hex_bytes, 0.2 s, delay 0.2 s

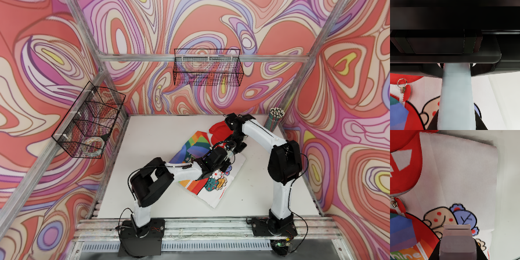R 211 768 478, -3 100 -5, 70 -1 -72, 26. L 172 763 441, 58 56 59, 71 1 -71, 24. Camera 878, 0 77 64, 100 0 0

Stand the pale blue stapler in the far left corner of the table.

81080F8017DD81481474B7F77F9801800800800FFF
